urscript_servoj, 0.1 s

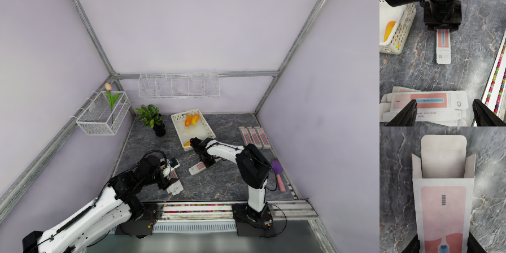R joints 43 115 78 -57 11 103, 274 -94 22, 8 -19 -98, -87 -50 3, 48. L joints -42 43 36 -40 11 13, 153 115 159, 35 -61 -72, -87 -50 0, 67. Camera -47 22 791, 64 1 -77, 1 -100 0
servoj([0.7570, 2.0085, 1.3573, -1.0031, 0.1990, 1.7985]) # right
rq_move(120) # right
servoj([-0.7391, 0.7474, 0.6293, -0.6910, 0.1948, 0.2206]) # left
rq_move(65) # left

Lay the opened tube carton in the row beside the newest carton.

servoj([0.7557, 1.9660, 1.3384, -0.9938, 0.1962, 1.7969]) # right
rq_move(152) # right
rq_move(67) # left
